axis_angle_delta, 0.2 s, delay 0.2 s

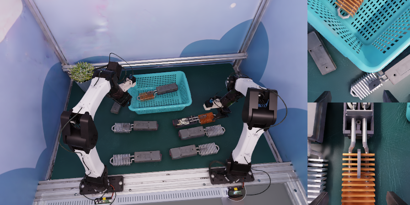R 317 -281 62, -8 51 -86, 98 18 1, 74. L 367 187 168, 19 -19 -96, -69 -73 0, 66. Camera -193 48 936, 57 -1 -82, -7 -100 -3

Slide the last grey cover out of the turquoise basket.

right position: 0.0 0.0 0.0; gripper: 7.5
left position: 3.4 3.8 -2.1; rotation: 0.18 0.12 0.98 10.3; gripper: 6.6
